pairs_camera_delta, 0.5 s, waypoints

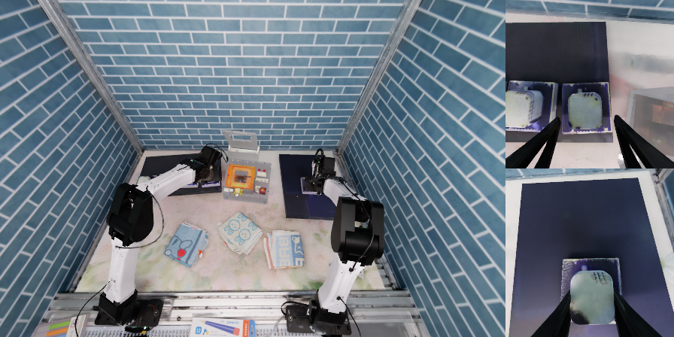R 279 73 902, 3 8 100, 100 5 -4, 50. L -203 33 915, -7 10 99, 99 -9 8, 75. Camera 800, 1 -64 -77

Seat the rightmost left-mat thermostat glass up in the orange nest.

R: position x=-1 y=+5 z=+1 rotation rx=-1.5 ry=-0.3 rz=-0.1 grip=-41 | L: position x=-2 y=+7 z=+24 rotation rx=-0.9 ry=-0.5 rz=+0.1 grip=-1
